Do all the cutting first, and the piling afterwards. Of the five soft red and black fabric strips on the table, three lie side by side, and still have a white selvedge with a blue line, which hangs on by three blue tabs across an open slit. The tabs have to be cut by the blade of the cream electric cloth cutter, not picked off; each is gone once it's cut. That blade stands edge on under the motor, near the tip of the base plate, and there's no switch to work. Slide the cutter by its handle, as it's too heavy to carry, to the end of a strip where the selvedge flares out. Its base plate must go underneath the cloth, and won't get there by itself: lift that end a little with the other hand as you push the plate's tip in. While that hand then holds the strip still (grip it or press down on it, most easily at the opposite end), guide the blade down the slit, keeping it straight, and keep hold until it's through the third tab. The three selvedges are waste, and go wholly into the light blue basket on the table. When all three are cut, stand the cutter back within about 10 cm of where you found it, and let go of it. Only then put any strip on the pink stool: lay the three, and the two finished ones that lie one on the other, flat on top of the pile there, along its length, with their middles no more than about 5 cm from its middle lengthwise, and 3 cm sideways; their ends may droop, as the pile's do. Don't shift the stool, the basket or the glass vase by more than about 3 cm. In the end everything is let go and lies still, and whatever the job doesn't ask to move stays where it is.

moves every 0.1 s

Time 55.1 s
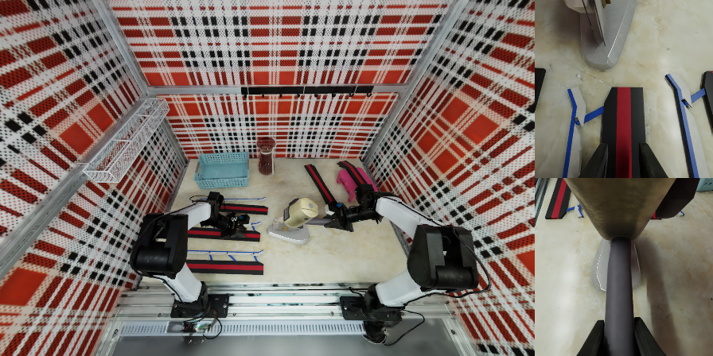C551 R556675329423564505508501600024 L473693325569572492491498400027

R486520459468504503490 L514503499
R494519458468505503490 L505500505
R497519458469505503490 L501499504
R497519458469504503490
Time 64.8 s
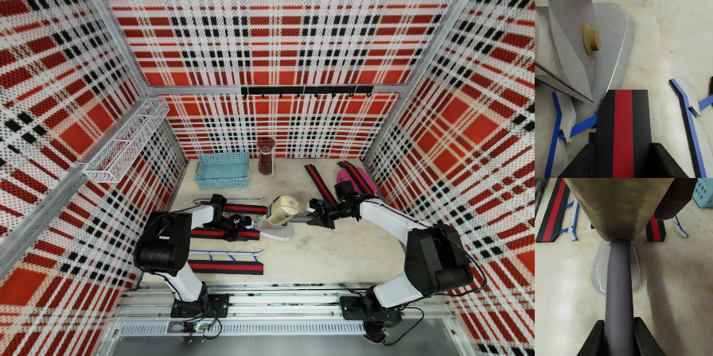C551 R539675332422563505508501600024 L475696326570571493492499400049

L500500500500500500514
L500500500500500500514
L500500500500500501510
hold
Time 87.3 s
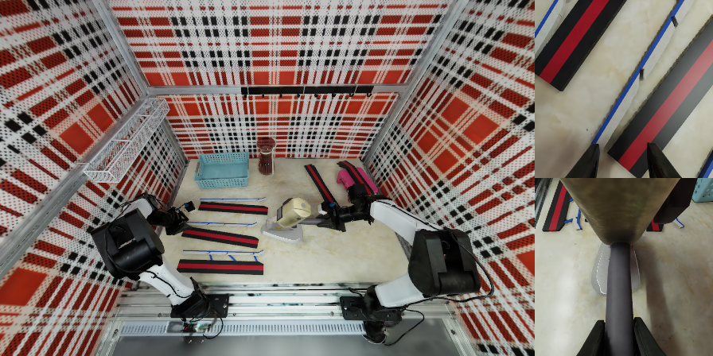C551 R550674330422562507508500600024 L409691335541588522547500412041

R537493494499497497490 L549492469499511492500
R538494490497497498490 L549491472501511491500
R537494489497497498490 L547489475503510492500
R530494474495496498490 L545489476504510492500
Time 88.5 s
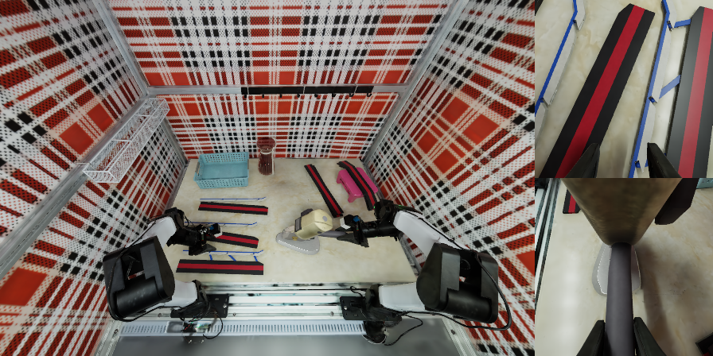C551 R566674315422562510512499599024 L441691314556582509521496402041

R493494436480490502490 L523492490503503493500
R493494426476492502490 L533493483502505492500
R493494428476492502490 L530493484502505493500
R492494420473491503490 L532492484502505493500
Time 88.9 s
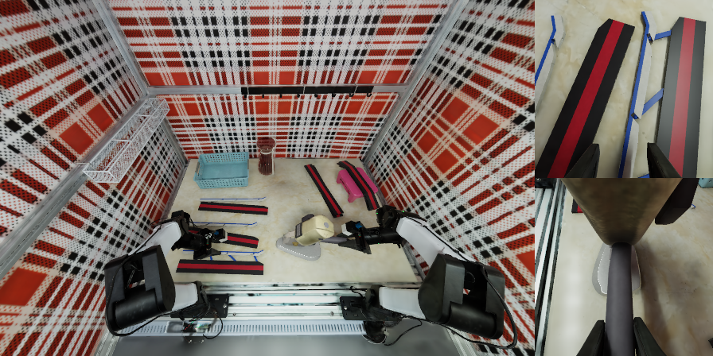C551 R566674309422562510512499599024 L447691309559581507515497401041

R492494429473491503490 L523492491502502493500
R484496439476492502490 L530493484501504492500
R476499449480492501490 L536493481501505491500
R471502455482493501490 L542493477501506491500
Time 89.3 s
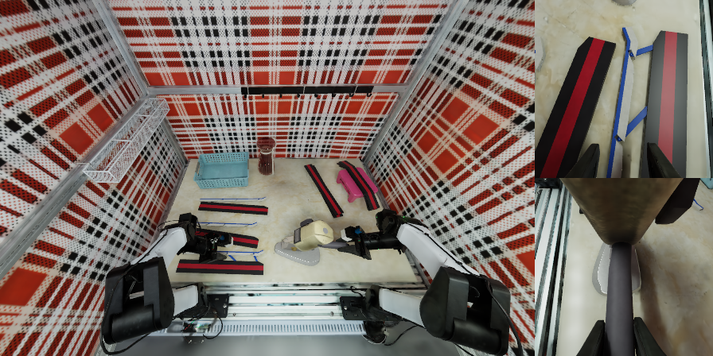C551 R563674304422562509511499599024 L455691304562579503508498400041

R477503458481494502490 L544493476501506491500
R487503464481496501490 L543492477501505490500
R495502469481498501490 L542493478500505490500
R496502470482498500490 L540497482499503491500
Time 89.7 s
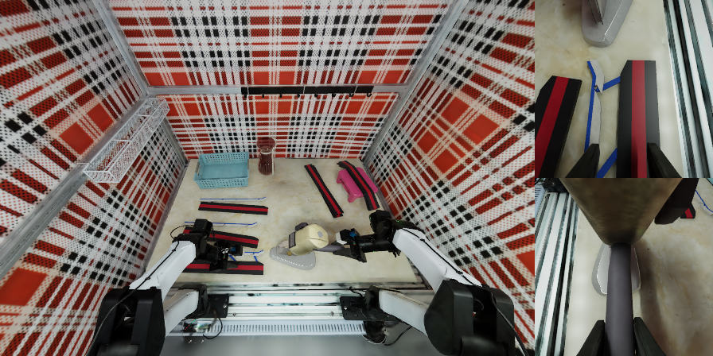C551 R559674302422562507509500600024 L467691296565576498497500400041

R497502470483497500490 L537499488499501492500
R497502470483497500490 L533501493499499493500
R497502470483497501490 L528500497499497493500
R497502470483497501490 L523498500500497494500
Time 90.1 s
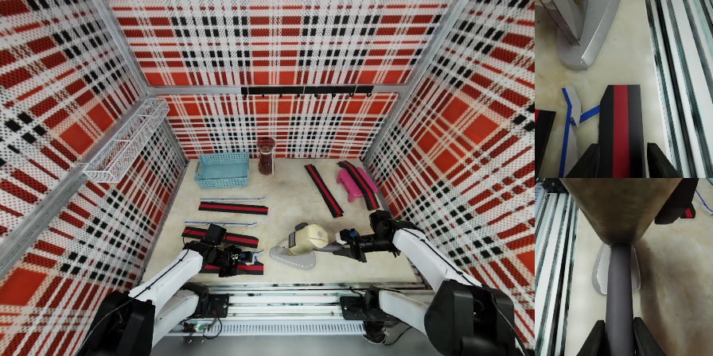C551 R559674302422562507509501600024 L476694291567574494494498400041

R497502470483497501490 L516496502501497495500
R498502474487496500490 L510494504501498496500
R498502478489496500490 L505495503501498496500
R498502480492496500490 L504496501501499497500
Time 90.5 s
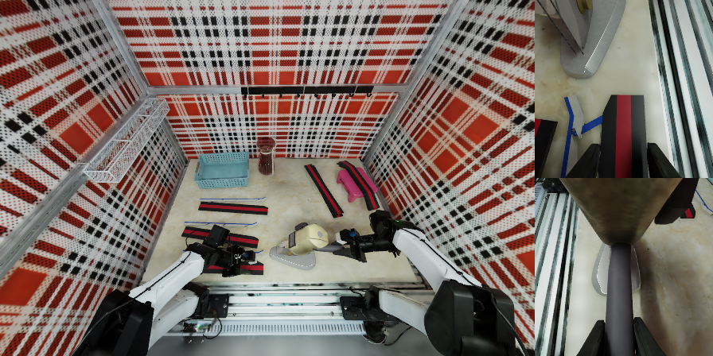C551 R559674302422562507509501600024 L479694292569573496496498400041

R499502483494495500490 L503496500
R499502486496495499490 L503496499
R500502489499495499490 L503496499
R500502490499495499490 L502497498
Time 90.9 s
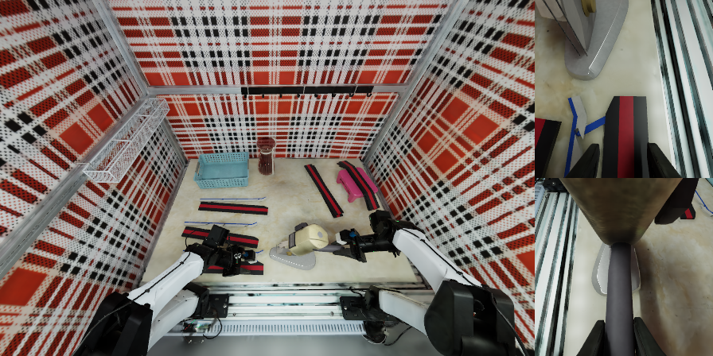C551 R559674302422562507509500600024 L479693293569572497497499400041

R500502490499495499490 L502498498
R500502490498496499490 L502499498
R500502490498496499490 L501499499
R500502490498496499490
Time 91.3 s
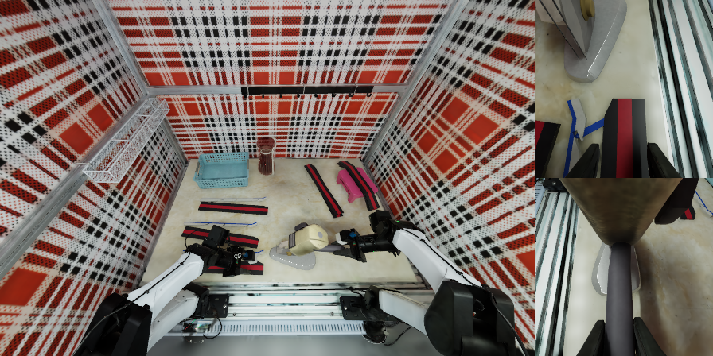C551 R559674302422562507509499600024 L479693292570571497497499400041

R500502490498496499490
R500502490498496499490
R500502490498496499490
R500502490498496499490
R500501495498498499519 L500500500500500500523
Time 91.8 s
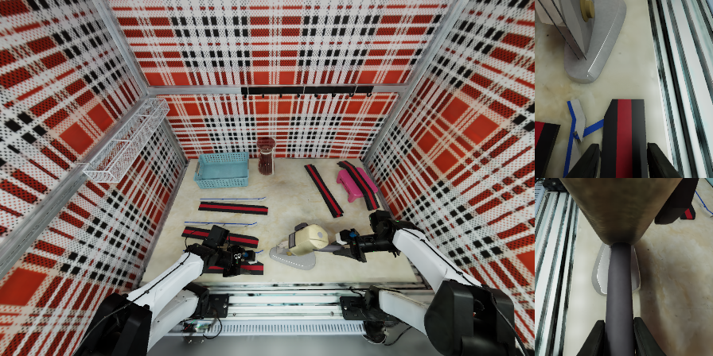C551 R559674302422562507508499600025 L480693292570571497497499400046

R500500500498500499519 L500500500500500500523
R501503500498500499517 L499505498500500500513
R507509500496502496500 L499509497
R509511499495502494500 L499509498
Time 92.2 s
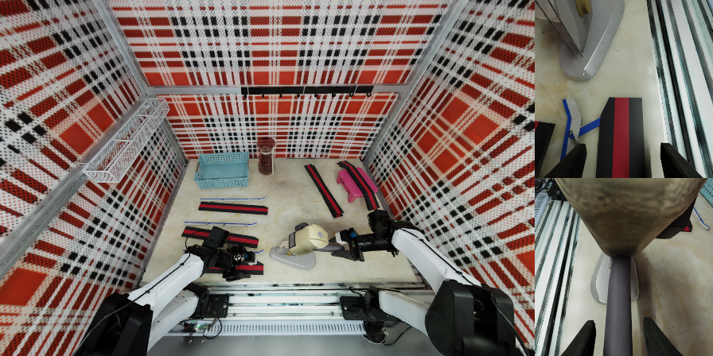C551 R557673303418557507506496600042 L479694291570571496497498400064

R510513498494502493500 L500508500
R510514497494502493500 L501507503
R510514496494503493500 L501509502
R511515496494503493500 L501509502
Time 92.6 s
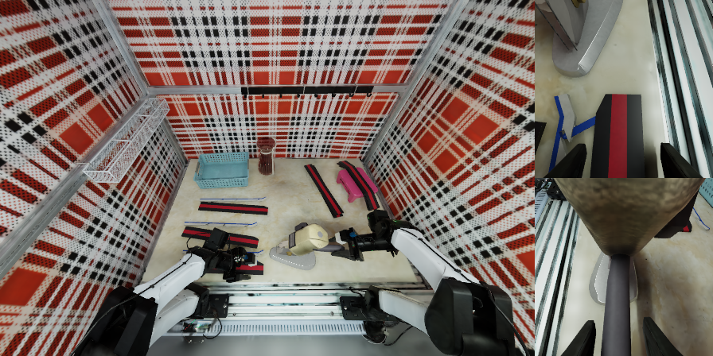C551 R557673303418557507506496600042 L479697291570571496497497400064

R511514496494503493500 L501509503
R511513497494502493500 L501507504
R510513496494502493500 L501504504
R510512496493502493500 L501502503
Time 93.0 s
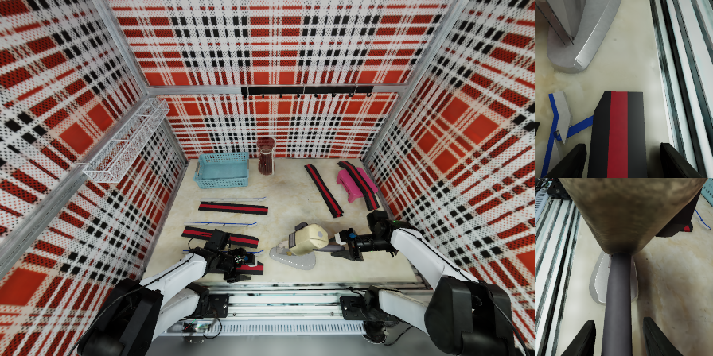C551 R557674303418557507506495600042 L479699291570571496497498400064

R510512496493502493500 L501500503
R510512496493503493500
R510511496494502493500
R509509495495502493500
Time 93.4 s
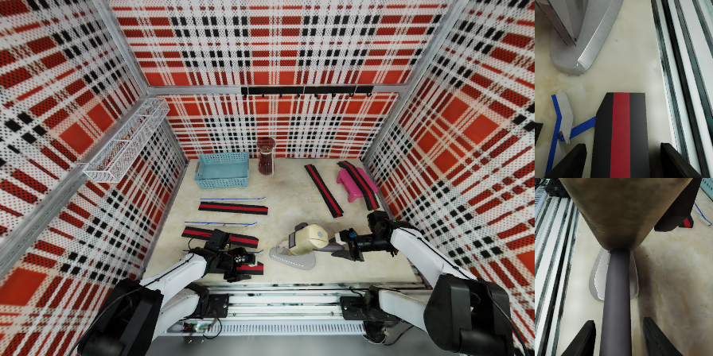C551 R558675303419559507507497600042 L479699291570571497497499400064

R507508495495501494500
R504505496496501496500
R502503497497501498500
hold
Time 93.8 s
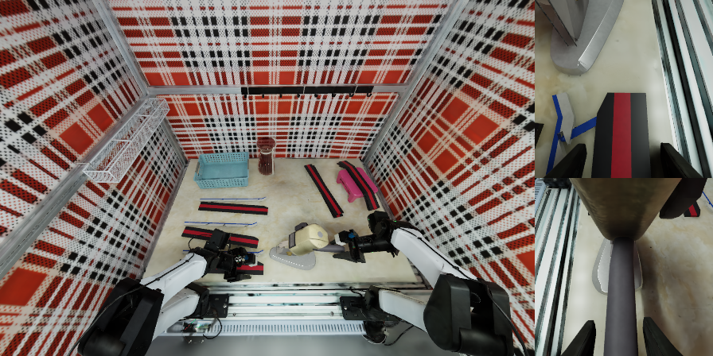C551 R559677302422562505507500600042 L479699291570571497497499400064

hold
hold
hold
hold
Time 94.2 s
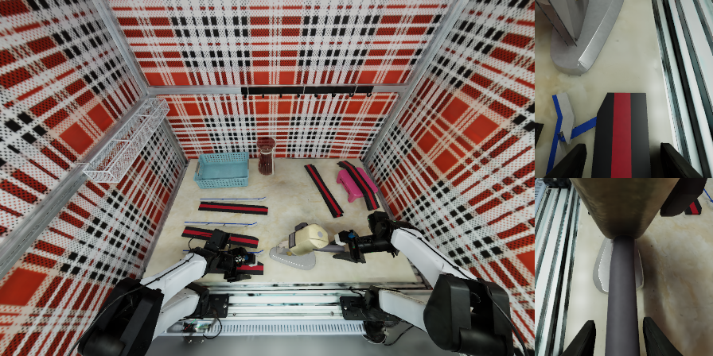C551 R559677301422563505508501600042 L479699291570571497497499400064

R500499501501500500460 L499502500500500501475
R500499501501500500460 L499503500500500500475
R499499500500499500477 L499503500500500500486
R499499500500499500477 L499503499499500501492
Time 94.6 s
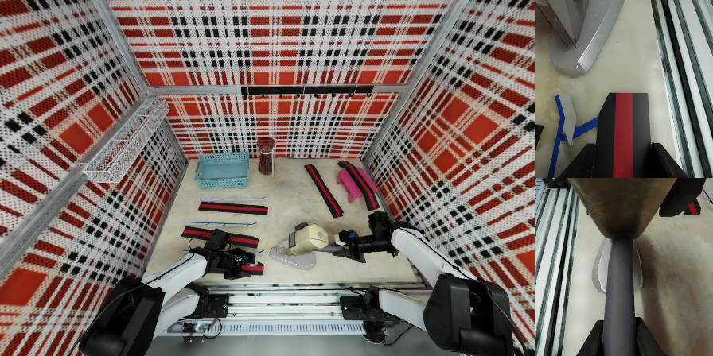C551 R559677302422562506508501600024 L480699292571570496496499400049

R499499500500499500477 L499503498499500501492
L499503499499500501492
R496496496498500502490 L498494499
R493494492496500504490 L498485499
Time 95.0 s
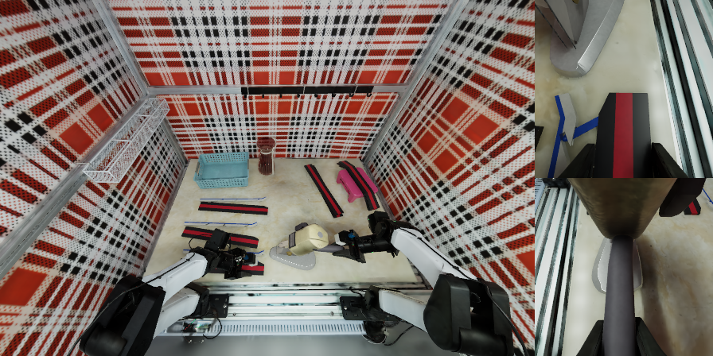C551 R559677302422562506508501600024 L480699291571570496496498400049

R491491489494500506490 L498477499
R488489485492500508490 L499471502
R479484476489498510490 L499478502
R469478468487497511490 L499487501
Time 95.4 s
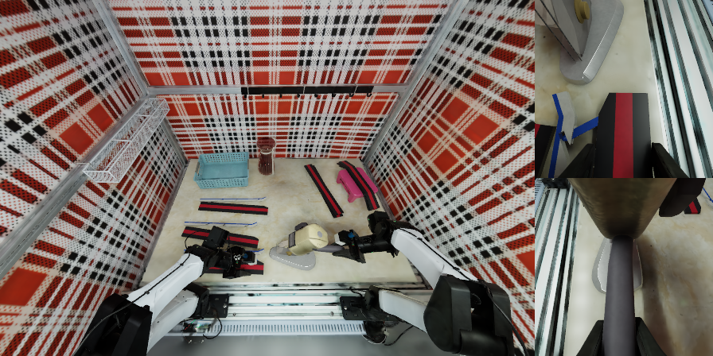C551 R558677301423563505508502600024 L480693291571570496495499400049

R463477473491496512490 L499494500
R460477481495495513490 L499494502
R460475496500498514490 L500494503
R459473511505500514490 L500494504
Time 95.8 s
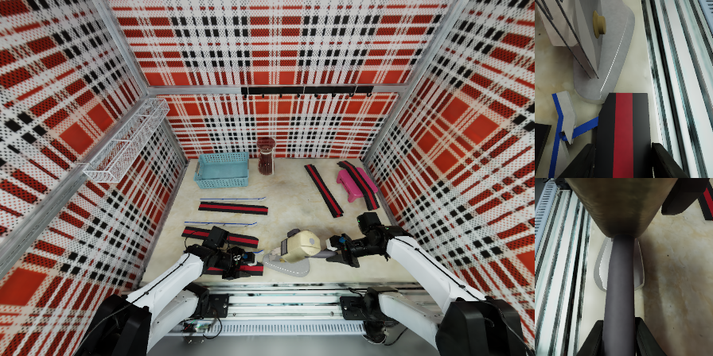C551 R551677296424565500503504600025 L479693290570571494495497400049

R458471516508501515490 L500494504
R456468520510501515490 L500495504
R465469519509501515490 L500500503
R473469518509501515490 L501505503
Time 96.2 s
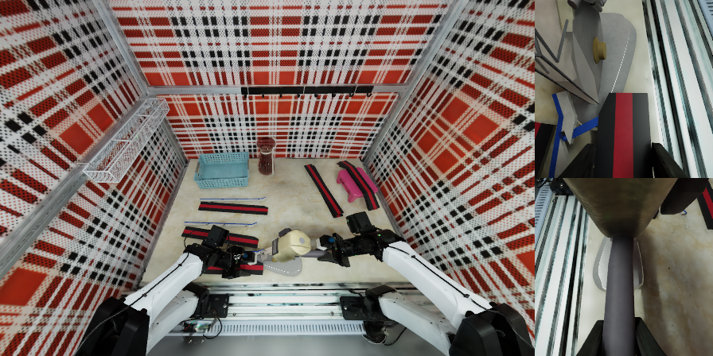C551 R544677297424565501504504600025 L479691291570571495495498400049

R480469517509500516490 L500509502
R482470516510499515490 L500512502
R486475513509498513490 L500511500
R488479512509498511490 L500510499
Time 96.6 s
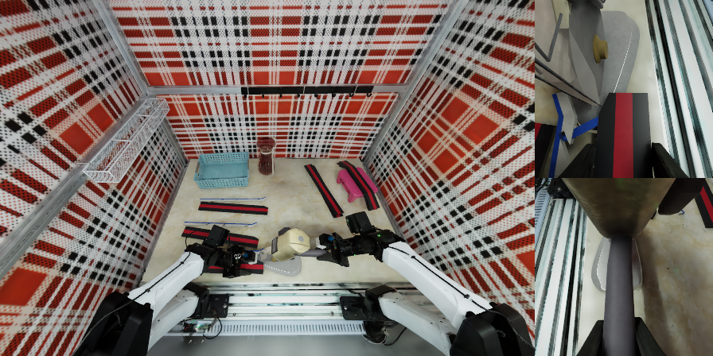C551 R543676298424565501506505600024 L480693292571571496496498400049

R490482511508498509490 L499507498
R490483511508498509490 L499507498
R492485510507498508490 L499507497
R493487509507498507490 L499507497
